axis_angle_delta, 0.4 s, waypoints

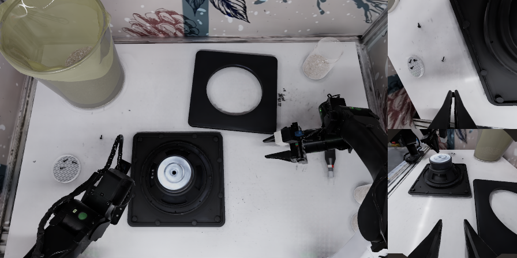R 335 -193 98, -5 88 -48, 100 6 -1, 41. L 208 246 75, 31 20 -93, -38 -87 -31, 7. Camera 147 2 848, 31 1 -95, 0 -100 -1

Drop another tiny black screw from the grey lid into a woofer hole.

right position: 0.0 0.0 0.0; rotation: 0.12 0.99 0.02 0.1; gripper: 4.0
left position: -2.0 -11.2 3.4; rotation: -0.56 -0.80 -0.24 32.8; gripper: 0.0
